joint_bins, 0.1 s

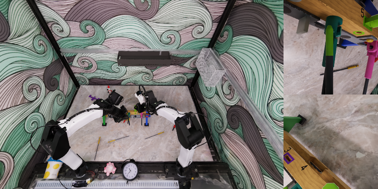R joints 29 103 70 -13 -23 8, 387 -18 141, 38 65 -66, 59 -72 -37, 13. L joints -34 94 75 -45 18 -69, 289 38 161, 17 -50 -85, 45 -73 51, 6. Camera -134 -53 896, 65 -1 -76, 0 -100 1

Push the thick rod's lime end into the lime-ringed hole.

128 128 128 128 128 128 0 127 130 127 132 130 128 0
